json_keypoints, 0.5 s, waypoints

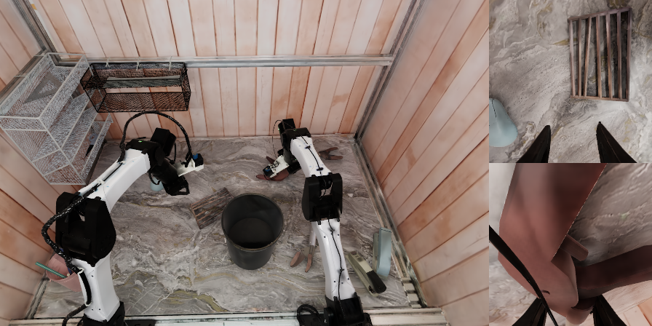R 563 -251 22, 25 -12 -96, 89 43 18, 45. L 409 148 122, 15 -29 -95, -88 -48 1, 46. Camera -120 -57 884, 64 -1 -77, -2 -100 -1
{"right": {"points": [532.6, -236.1, 136.8, 534.5, -264.6, 15.9, 591.9, -236.8, 27.6]}, "left": {"points": [391.2, 182.7, 235.5, 380.0, 132.1, 122.4, 437.7, 163.3, 121.8]}}

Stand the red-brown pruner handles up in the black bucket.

{"right": {"points": [521.3, -236.6, 172.3, 542.9, -254.2, 55.1, 560.6, -245.7, 58.8]}, "left": {"points": [391.7, 182.5, 233.6, 379.8, 131.9, 120.5, 438.1, 163.4, 119.7]}}
